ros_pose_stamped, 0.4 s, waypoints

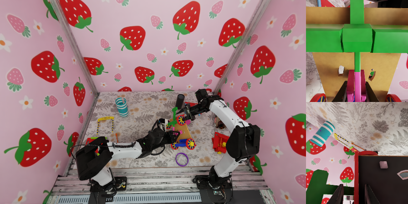R 326 -116 214, 3 80 -59, -81 -33 -49, 32. L 224 -95 177, 47 -84 -27, -31 -44 84, 24. Camera -132 66 863, 67 -2 -74, -2 -100 1
right_pose: {position: {x: 0.3258, y: -0.1159, z: 0.2137}, orientation: {x: -0.793, y: 0.409, z: 0.191, w: 0.409}}
right_gripper: {position: 0.0321}
left_pose: {position: {x: 0.2237, y: -0.0952, z: 0.1766}, orientation: {x: 0.796, y: -0.001, z: 0.296, w: 0.528}}
left_gripper: {position: 0.0239}

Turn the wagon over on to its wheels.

right_pose: {position: {x: 0.3241, y: -0.1158, z: 0.2111}, orientation: {x: -0.793, y: 0.407, z: 0.196, w: 0.410}}
right_gripper: {position: 0.0312}
left_pose: {position: {x: 0.2242, y: -0.0955, z: 0.1775}, orientation: {x: 0.798, y: -0.001, z: 0.293, w: 0.527}}
left_gripper: {position: 0.0000}
